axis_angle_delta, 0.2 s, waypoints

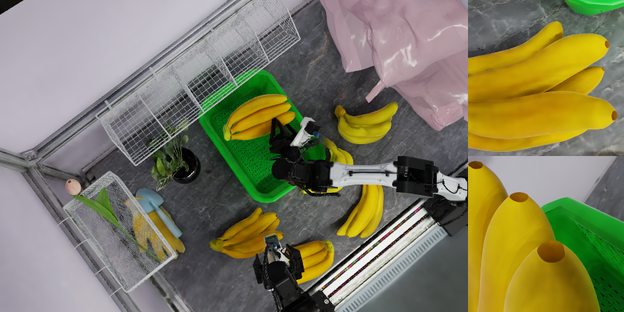R 500 2 134, 91 -35 -23, -40 -56 -72, 33. L 222 256 192, 56 -20 -81, -37 -93 -2, 83. Camera 336 292 1587, 12 -9 -99, -62 -78 0

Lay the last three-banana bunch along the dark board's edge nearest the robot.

right position: -0.4 -0.4 3.3; rotation: 0.42 -0.84 -0.34 4.7; gripper: 0.0
left position: 0.0 0.0 0.0; rotation: -0.09 -0.69 -0.71 0.2; gripper: 8.4
